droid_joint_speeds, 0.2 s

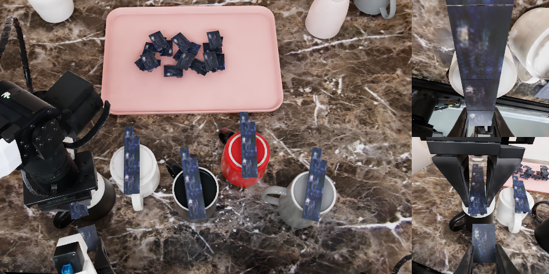R joints 98 126 93 -45 65 73, 85 159 117, 88 23 -42, 27 -96 3, 26. L joints -30 80 62 -79 8 -46, 158 188 126, -18 -5 -98, 28 -96 0, 26. Camera 5 -9 787, 38 -1 -93, 1 -100 2

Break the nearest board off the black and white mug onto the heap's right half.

[0.06, -0.61, -0.49, -0.18, -0.32, 0.02, 1.00, -0.25, -0.19, -0.10, -0.06, 0.05, -0.40, 1.00]
